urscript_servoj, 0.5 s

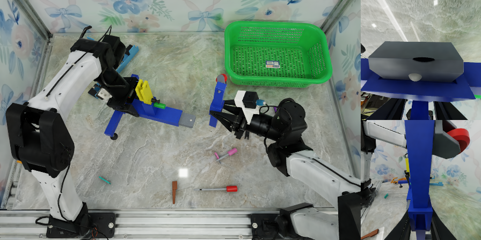R joints 15 77 26 48 -52 -2, 296 -93 225, 40 92 -4, 92 -40 -1, 30. L joints -14 116 100 -79 27 -84, 343 141 135, -19 -43 -88, 94 -34 -3, 47. Camera -2 0 844, 39 1 -92, 0 -100 -1
servoj([0.2533, 1.3474, 0.4540, 0.8392, -0.9095, -0.0417]) # right
rq_move(173) # right
servoj([-0.2427, 2.0296, 1.7522, -1.3726, 0.4788, -1.4595]) # left
rq_move(126) # left

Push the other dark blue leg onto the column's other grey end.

servoj([0.2523, 1.3994, 0.4707, 0.7808, -0.9559, 0.3632]) # right
rq_move(255) # right
rq_move(241) # left
